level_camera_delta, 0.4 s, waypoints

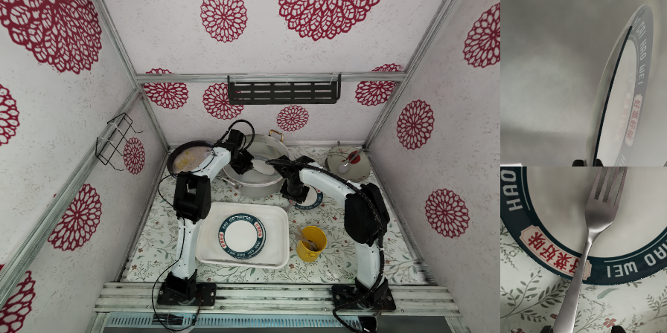R 169 773 466, 11 99 12, 89 -4 -46, 33. L -14 754 634, 46 83 32, 66 -56 49, 4. Camera 857, -2 76 64, 100 2 0

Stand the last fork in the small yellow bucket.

R492557500510535501501 L500501499500500500496
